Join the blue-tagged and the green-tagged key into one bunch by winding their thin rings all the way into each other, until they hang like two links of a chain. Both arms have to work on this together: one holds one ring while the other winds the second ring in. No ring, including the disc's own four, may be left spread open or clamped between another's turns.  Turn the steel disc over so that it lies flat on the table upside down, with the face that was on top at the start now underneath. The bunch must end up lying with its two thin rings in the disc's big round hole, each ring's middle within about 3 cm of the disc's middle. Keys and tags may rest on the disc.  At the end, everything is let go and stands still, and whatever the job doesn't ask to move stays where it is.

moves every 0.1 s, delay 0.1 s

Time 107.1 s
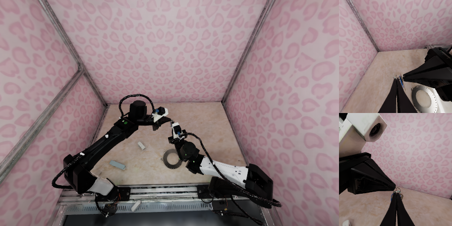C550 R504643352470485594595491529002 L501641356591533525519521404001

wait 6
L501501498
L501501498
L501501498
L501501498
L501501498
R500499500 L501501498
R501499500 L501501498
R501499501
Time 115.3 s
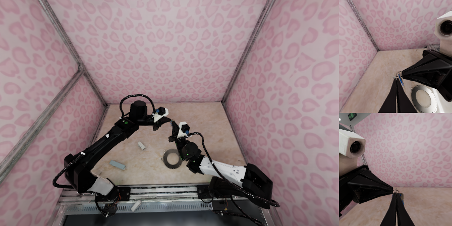C550 R505643353468480593590523536002 L501642356591533525519520404001

R502504502 L500496499
R502504502 L500496499
R501504502 L500496499
R501504502 L500496499
R502504502 L499497499
R502504502 L499496499
R501504502 L500496499
R501504502 L499496499
R502504502 L499496499
R503505502 L500496499
R503505503 L500496499
R504505503 L499496499
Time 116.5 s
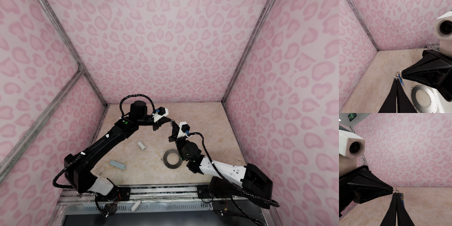C550 R505643353468479593590524536002 L501642356591533525519520404001

R504505503 L500496499
R503505503 L500496499
R503505503 L500497499
R503505503 L499496499
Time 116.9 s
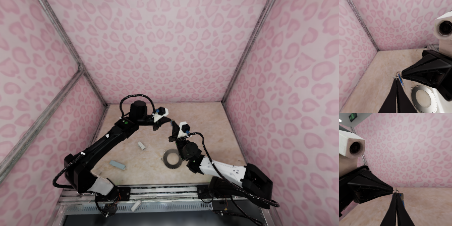C550 R505643353468479592590524537002 L501642356591533525519520404001

R503505503 L499496499
R503505503 L500497499
R503505503 L500496499
R504505503 L499496499
R503505503 L499496499
R503505503 L500496499
R503505503 L500496499
R504505503 L499496499
R503505503 L500497499
R504506503 L499497499
R505506503 L499496499
R506506504 L500496499
R507506504 L500496499
R506506504499502498499 L500496499
R506506504498502498499 L500496499
